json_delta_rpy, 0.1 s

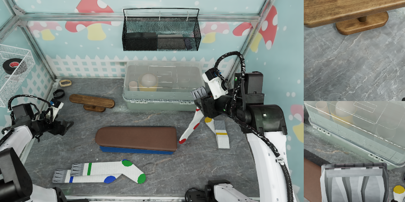R 269 -251 366, 71 32 -62, 41 -91 1, 57. L 365 347 121, 64 -35 -69, -48 -88 -1, 90. Camera -114 -30 871, 61 -6 -79, -7 -100 2

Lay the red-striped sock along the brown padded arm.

{"right": {"position": {"x": -1.2, "y": -9.4, "z": -5.6}, "rotation": {"roll": 0.2, "pitch": -0.2, "yaw": 4.0}, "grip": 0.17}, "left": {"position": {"x": -1.8, "y": 2.6, "z": 3.5}, "rotation": {"roll": 1.6, "pitch": 1.6, "yaw": -4.3}}}
